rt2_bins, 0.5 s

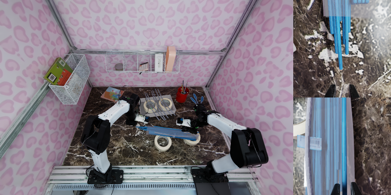R 268 -193 74, 7 49 -87, 99 -15 0, 14. L 302 145 99, -3 -14 -99, -99 16 1, 18. Camera -104 70 871, 64 -1 -77, -1 -100 0

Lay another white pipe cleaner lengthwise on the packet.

0 150 153 162 129 128 87 220 128 128 128 128 128 128 204
